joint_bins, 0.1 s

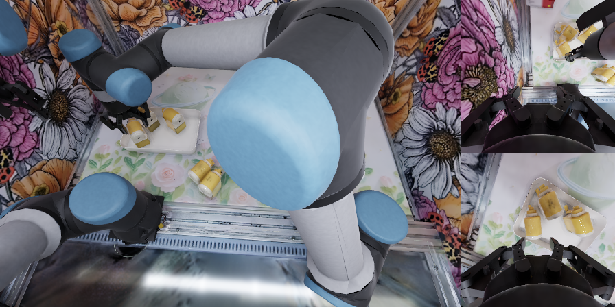R joints -123 -57 82 -114 -90 29, 260 343 119, -1 0 -100, 46 -89 0, 56. L joints -160 -130 124 -84 -90 20, 160 503 290, 0 0 -100, -1 -100 0, 85. Camera -120 10 689, 47 3 -88, 7 -100 0

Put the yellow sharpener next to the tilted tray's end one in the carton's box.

128 130 127 127 128 126 169 128 128 128 128 128 128 255
